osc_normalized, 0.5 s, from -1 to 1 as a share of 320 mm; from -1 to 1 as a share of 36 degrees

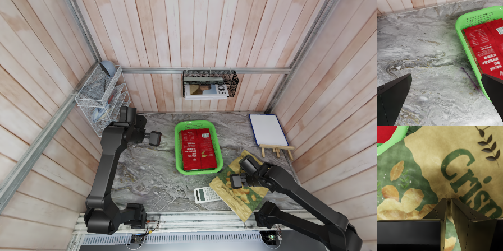R 153 -214 148, 36 5 -93, 13 -99 0, 4. L 306 260 306, 57 -15 -80, -24 -97 1, 85. Camera -119 68 896, 64 -1 -77, -1 -100 0

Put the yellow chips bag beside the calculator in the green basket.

[0.117, 0.176, 0.189, 0.001, -0.003, 0.470, 1.00, 0.000, 0.000, 0.000, 0.000, 0.000, 0.000, -1.00]
